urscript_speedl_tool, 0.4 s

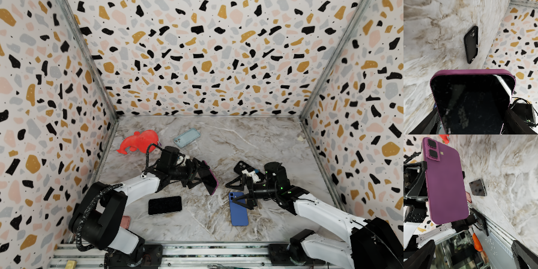R 125 752 328, -91 39 9, 36 89 -27, 94. L 13 762 418, 86 47 23, 36 -85 38, 71. Camera 893, 1 77 64, 100 -1 0

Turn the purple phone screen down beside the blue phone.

speedl(in_tool([0.006, -0.014, 0.008, 0.29, -0.17, -0.13]), a=5) # right
rq_move(0) # right
speedl(in_tool([-0.052, 0.007, 0.007, -0.33, -0.24, 0.22]), a=5) # left
rq_move(89) # left
